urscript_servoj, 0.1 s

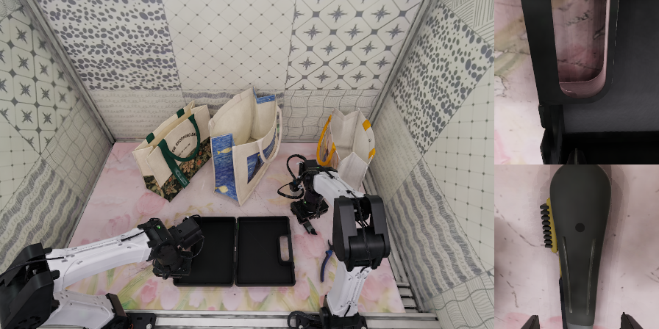R joints 6 107 74 -56 1 -20, 331 -274 39, -2 -1 -100, 43 -91 1, 55. L joints -50 80 48 -58 -2 -48, 137 146 56, 0 1 -100, -4 -100 -1, 0. Camera -112 -74 885, 63 2 -77, 1 -100 -1
servoj([0.1061, 1.8681, 1.2836, -0.9859, 0.0194, -0.3481]) # right
rq_move(107) # right
servoj([-0.8721, 1.3955, 0.8338, -1.0121, -0.0274, -0.8332]) # left
rq_move(255) # left

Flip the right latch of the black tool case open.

servoj([0.1002, 1.9047, 1.2215, -0.8862, 0.0091, -0.3548]) # right
rq_move(105) # right
servoj([-0.8520, 1.3534, 0.8139, -1.0287, -0.0226, -0.8453]) # left
